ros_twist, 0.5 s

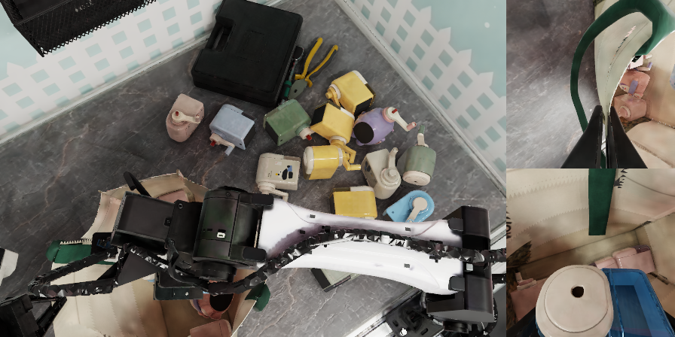R 305 57 195, 24 33 -91, 86 -50 4, 86. L 333 230 194, 19 -60 -77, -31 -78 54, 3. Camera 160 1 820, 29 -18 -94, -53 -85 0

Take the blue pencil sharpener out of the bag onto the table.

right_twist: {linear: {x: -0.031, y: -0.062, z: 0.084}, angular: {x: 0.01, y: 0.09, z: -0.30}}
right_gripper: {position: 0.080}
left_twist: {linear: {x: 0.005, y: 0.019, z: 0.000}, angular: {x: 0.02, y: -0.02, z: -0.10}}
left_gripper: {position: 0.000}
